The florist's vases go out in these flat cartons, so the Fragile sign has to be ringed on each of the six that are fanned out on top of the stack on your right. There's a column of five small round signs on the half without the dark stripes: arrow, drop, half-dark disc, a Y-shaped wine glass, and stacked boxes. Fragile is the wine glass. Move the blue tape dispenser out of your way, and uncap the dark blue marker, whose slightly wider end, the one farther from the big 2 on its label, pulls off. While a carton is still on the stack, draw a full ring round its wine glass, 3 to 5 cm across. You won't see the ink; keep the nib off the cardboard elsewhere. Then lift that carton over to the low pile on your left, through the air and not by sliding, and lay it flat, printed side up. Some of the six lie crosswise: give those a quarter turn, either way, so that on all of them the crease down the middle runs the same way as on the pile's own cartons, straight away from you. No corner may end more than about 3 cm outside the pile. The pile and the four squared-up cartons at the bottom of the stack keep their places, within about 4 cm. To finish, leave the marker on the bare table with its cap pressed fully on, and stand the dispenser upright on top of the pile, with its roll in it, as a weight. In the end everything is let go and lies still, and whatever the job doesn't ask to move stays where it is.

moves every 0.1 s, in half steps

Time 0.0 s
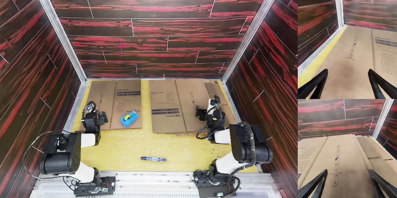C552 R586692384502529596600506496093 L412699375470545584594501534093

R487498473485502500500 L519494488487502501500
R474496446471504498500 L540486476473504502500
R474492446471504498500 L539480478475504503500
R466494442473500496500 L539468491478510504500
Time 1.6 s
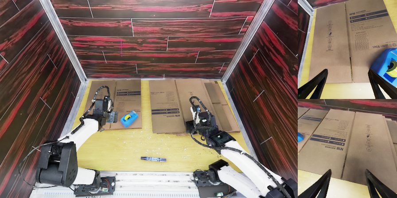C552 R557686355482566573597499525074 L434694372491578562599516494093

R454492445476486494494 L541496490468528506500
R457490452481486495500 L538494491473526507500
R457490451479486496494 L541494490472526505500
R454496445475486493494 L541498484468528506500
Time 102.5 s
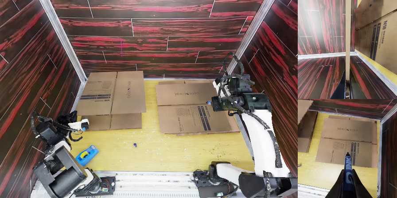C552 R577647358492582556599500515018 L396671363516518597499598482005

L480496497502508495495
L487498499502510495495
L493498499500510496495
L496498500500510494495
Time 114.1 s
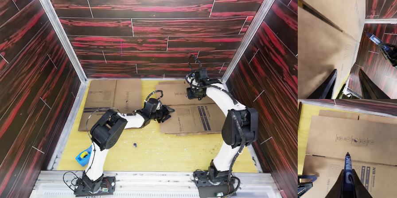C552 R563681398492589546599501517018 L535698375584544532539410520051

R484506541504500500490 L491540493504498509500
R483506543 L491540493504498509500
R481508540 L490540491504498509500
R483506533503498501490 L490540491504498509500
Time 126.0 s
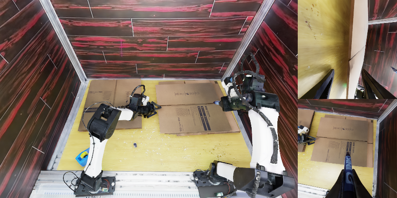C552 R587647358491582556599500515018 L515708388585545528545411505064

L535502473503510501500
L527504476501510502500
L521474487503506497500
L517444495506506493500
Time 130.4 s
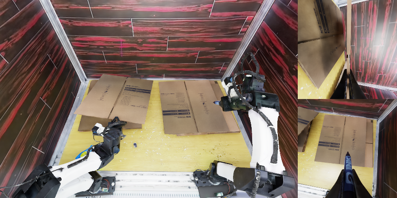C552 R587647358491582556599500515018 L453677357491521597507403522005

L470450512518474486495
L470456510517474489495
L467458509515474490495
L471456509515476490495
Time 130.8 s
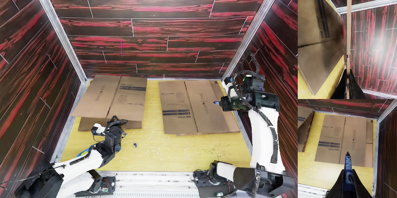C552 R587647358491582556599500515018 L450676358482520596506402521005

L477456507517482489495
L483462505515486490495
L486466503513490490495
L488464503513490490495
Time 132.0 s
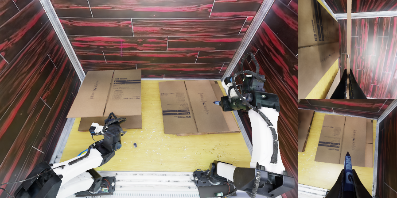C552 R587647358491582556599500515018 L447670359476514596499401514005

L502506499
L502506499
L502506499
L502506499
L502506499
L502506499
L502506499
L502506499
L502504499
L500504500
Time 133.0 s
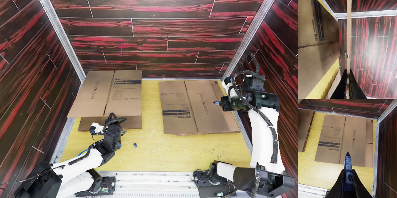C552 R587647358491582556599500515018 L447671359476514596499401515005

hold
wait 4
L500510504509500494495
L502518510515500490495
L500538511515498490495
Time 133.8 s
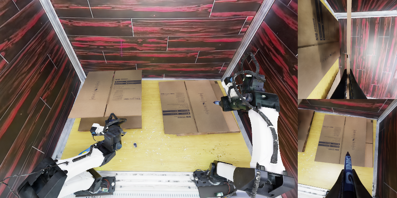C552 R587647358491582556599500515018 L447674359476514596498401514005

L500546511513498490495
L497544510515498490495
L497540510515498490495
L496544506512500493495
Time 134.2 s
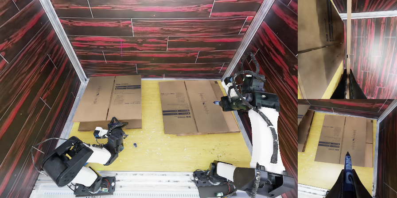C552 R587647358491582556599500515018 L447687361475515596499401515005

L495544504510500494495
L497548499501502497506
L498552494493502503500
L498550490480504504514
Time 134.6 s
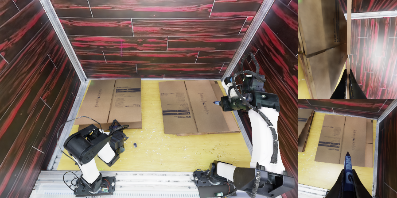C552 R587647358491582556599500515018 L446695361474516595499401516007

L496562484466506507500
L495560483461508505500
L496552484461508505492
L498552484458508504500
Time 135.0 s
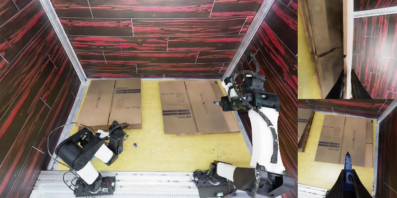C552 R587647358491582556599500515018 L446699361477527594499404528013

L500554483457508504500
L500560483450508505514
L500564483446508504514
L497560488444506501523
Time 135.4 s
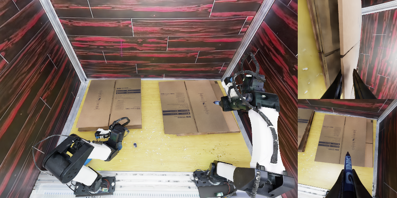C552 R587647358491582556599500515018 L446703361480543588499410543028

L494552491446504500516
L491536473463500500508
L490524454479498502500
L487524430481498507500
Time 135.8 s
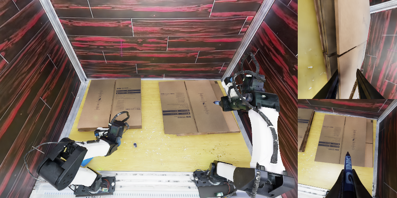C552 R587647358491582556599500515018 L446704360482554582496416554039

L484528418479498513500
L487500436484498513514
L489474461491498510514
L491452478494498507507
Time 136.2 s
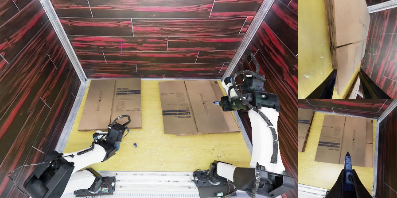C552 R587647358491582556599500515018 L447699354484554582496416554053

L495460487494498507500
L519466488494506513506
L539480484491512521506
L532492483489512522500
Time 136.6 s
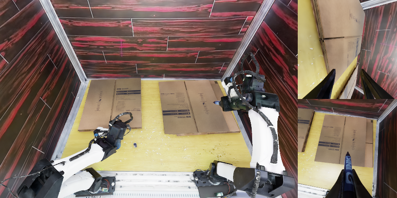C552 R587647358491582556599500515018 L453690355488552585498414552058

L539502489493512525500
L548516491494516528500
L564522492496520532500
L572512497501524530500
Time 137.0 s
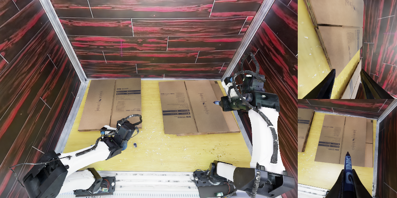C552 R587647358491582556599500515018 L463691354493552585511416553058

L574502503505522528500
L573498505507522527500
L578498506509524527500
L578500506509524527500
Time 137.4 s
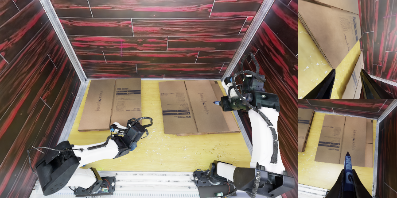C552 R587647358491582556599500515018 L476691355500549587525416548058

L575500505507524527500
L579500505507524527500
L581502504507526529500
L578506501507526529500
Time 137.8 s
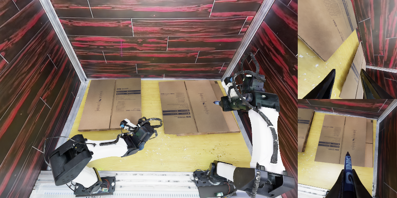C552 R587647358491582556599500515018 L491690356509546588538417540058

L578508501507526529495
L580508500507526529495
L582508500507526527500
L585510498507528527500
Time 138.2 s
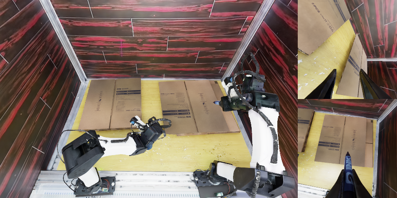C552 R587647358491582556599500515018 L504689358516544589550419531054

L587512497506530530500
L585516498505530528500
L589518497505532528500
L590520494504534531500
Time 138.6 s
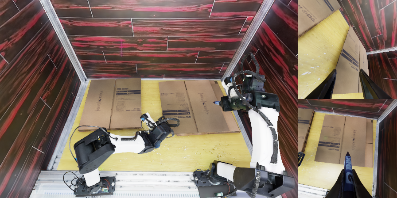C552 R587647358491582556599500515018 L517688359524542588560423520054

L590520492504534531500
L593520491504534531500
L593524491504534531500
L589528490504532531500
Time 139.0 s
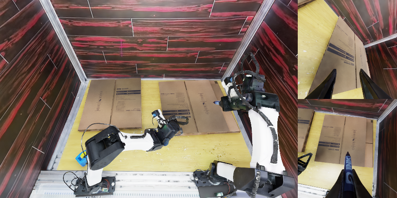C552 R587647358491582556599500515018 L532686361533540585568427508054

L558534488516542562500
L528538484529550594500
L509538484541558619500
L507536484547562630500
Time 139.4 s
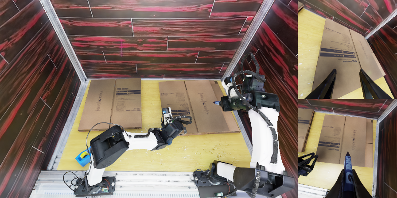C552 R587647358491582556599500515018 L537686361537540584588457482054

L506534487550564635500
L506534487551566639500
L506534487553566638500
L506532487553566638500
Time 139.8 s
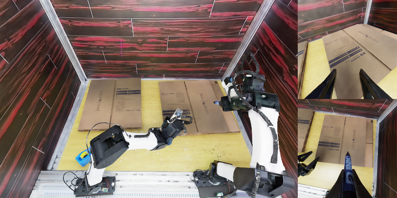C552 R587647358491582556599500515018 L537687360536541584586521453054

L506532487553566638500
L506532487553566638500
R504516526502506499490 L506532487548560625500
R510530552504512499490 L506532487543554612500
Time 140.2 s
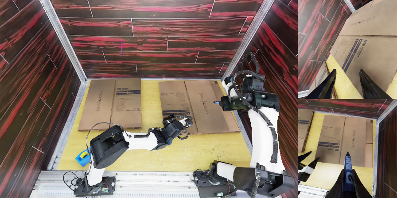C552 R588648360492582556599500513018 L537687360536541584542574446054

R515544576506518498490 L506532487536548600500
R511542566506516498490 L506532487527538578500
R509544565504514499490 L506544487515526554500
R506548564504514499490 L507556486507516534500
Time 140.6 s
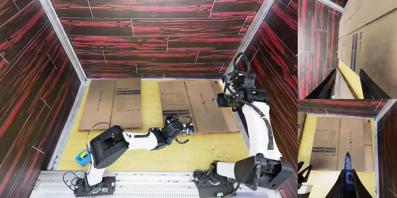C552 R590655369497582557600500506018 L537687360536541584507589454054

R503560568500514500490 L507566486500510522500
R501572568496514501490 L506572487499506513500
R502570570497514499490 L505572485497506510500
R501566568497512499490 L503572486497504508500
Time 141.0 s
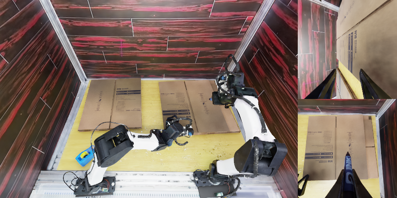C552 R590665379499585553600500501018 L538693361536541584502589455054

R500568565497512499490 L500570485495504509500
R500570560496512500490 L500564483496504510500
R498568555496510500490 L497560482496504510500
R497552540496508500490 L498552484496504510500
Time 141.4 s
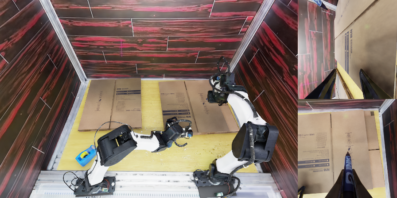C552 R591676387501587549600501496018 L538697360536542584501589455054

R496542534497506499490 L497552482494504511500
R495534530497506499490 L497550482494504511500
R495532530 L494550481494504511500
R494528528 L494550481494506511500
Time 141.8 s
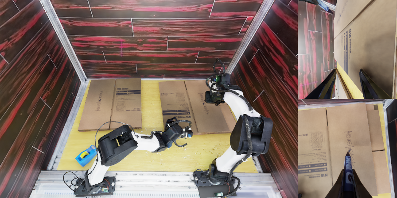C552 R591683391502589546600501493018 L537698360535542583500589455054

R496518527501502497490 L494550481494506511500
R495512526 L496548480494504511500
R494510524501502497490 L497546482494504511500
R494510522 L497548482494504511500
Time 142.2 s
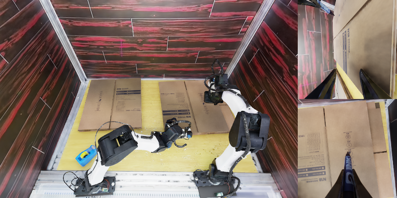C552 R591686393503589545600501492018 L537699360535543583500589454054

R493510520500502500490 L495548483494504511500
R492510518 L497548482494504511500
R493506516 L497546482494504511500
R492504512 L497546482494504511500
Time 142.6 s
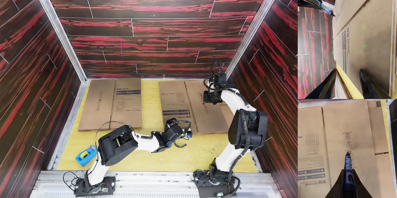C552 R591688394503589545600501491018 L537699360535543583499589454054

R493500509 L497546482494504511500
R493500509 L495546483494504511500
R493500509 L495540483493504509500
R493500509 L494538485493504509500
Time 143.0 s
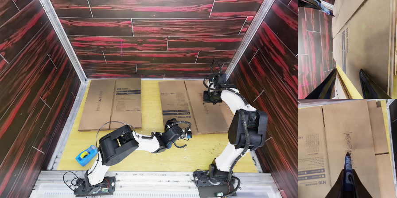C552 R591688395503589545600501492018 L537700360535543583499589454054

R494500507 L494536485493504509500
R496500506 L494536485494504511500
L495536487494504511500
L495534487494504511500
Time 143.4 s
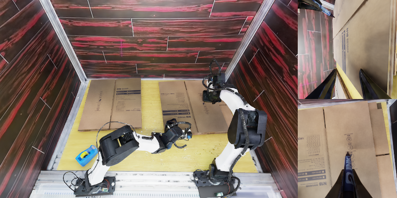C552 R590687396503589546600501492018 L537700360535542584500589455053

L495534487491504510500
L495534487491504510500
L495534487491504510500
L495532487491504510500
L495532487491504510500
L496532489493504509500
L496530489493504509500
L496532489493504509500
L495532487491504510500
R504510499497502499490 L495532487491504510500
R506518498494502500490 L496530489493504509500
R511526496492504501490 L497528488492504507500
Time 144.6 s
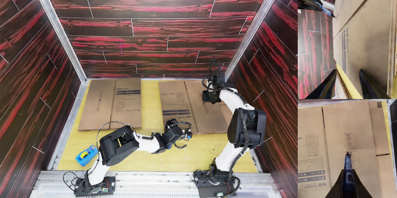C552 R590689396503590544600501491018 L537700360535542584500589455053

R516530491492504501490 L496528489492504507500
R525526488492508501490 L496530489493504509500
R532522487494508500490 L496530489493504509500
R538518493494510500490 L496530489493504509500
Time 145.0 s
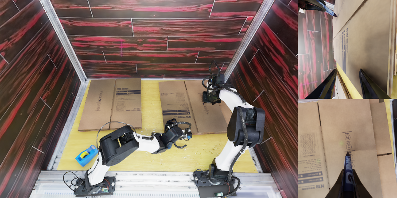C552 R592691396504591542599501490018 L537700360535542584500590455053

R541516501496510500490 L496530489493504509500
R538514509496508500490 L496530489493504509500
R534514515497508499490 L496530489493504509500
R524514516497506499490 L496530489493504509500
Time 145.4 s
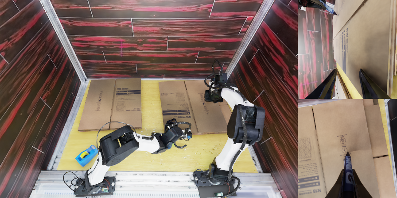C552 R595691399505590543599501487018 L537700360535542584500590455053

R516514517 L496530489493504509500
R506514519497500499490 L496530489493504509500
R499514518 L496530489493504509500
R487514512496496500490 L496530489493504509500
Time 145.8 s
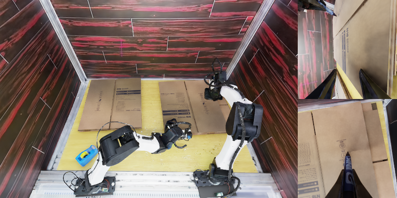C552 R596692403506590544599500486018 L537700360535542584500590455053

R480514508496494500490 L496530489493504509500
R470514501496492501490 L496530489493504509500
R465514494494492502490 L496530489493504509500
R464512486494492502490 L496530489493504509500
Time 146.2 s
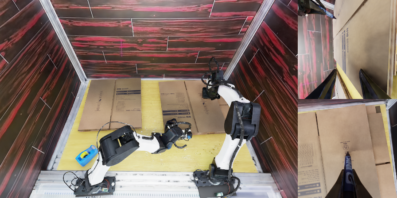C552 R593692405505589544599499490018 L537700360535542584500590455053

R466512479494492502490 L496530489493504509500
R474510467494494502490 L496530489493504509500
R479510459493494503490 L496530489493504509500
R484508448491496504490 L496530489493504509500
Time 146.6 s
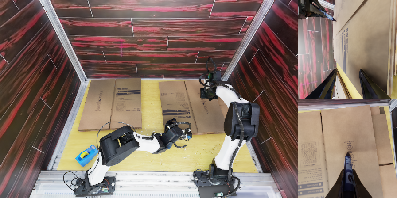C552 R590692404505589545600498492018 L537700360535542584500590455053

R487508441491498504490 L496530489493504509500
R499508438489500504490 L496530489493504509500
R508508439489502504490 L496530489493504509500
R518506448491504504490 L496530489493504509500
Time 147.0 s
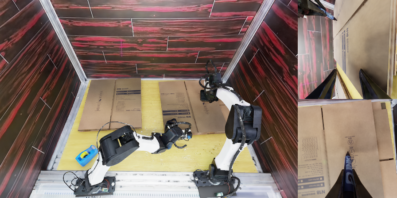C552 R589692400505590544600499492018 L537700360535542584500590455053

R524506452491506504490 L496530489493504509500
R536506460491510504490 L496530489493504509500
R541506467493510503490 L496530489493504509500
R540506477493510503490 L496530489493504509500
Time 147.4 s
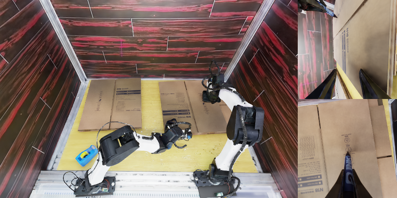C552 R592692398504590544599501489018 L537700360535542584500590455053

R539506484494510500490 L496530489493504509500
R532498498497508499490 L496530489493504509500
R526490511500506500490 L496530489493504509500
R520474513506504498490 L498504490494504507500
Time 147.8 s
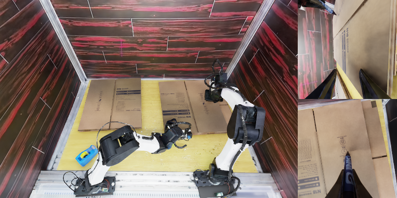C552 R596690400506589545599500486018 L537700360535542584500590455053

R517462504508504499490 L499478492495504504500
R512436487504502500490 L493458488496502501500
R511404478504500500490 L489438483499502498500
R506388457506496500490 L467436470503498497500
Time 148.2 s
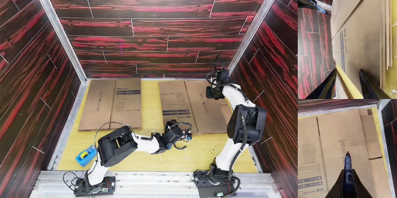C552 R597683401506588547599500486018 L536700357535545582495588453053

R501394433506492500490 L447436463508494493500
R497424422502490499490 L443434471512490487500
R492444415500486500490 L440432474515486483507
R490462409496484501490 L435428478518484480507
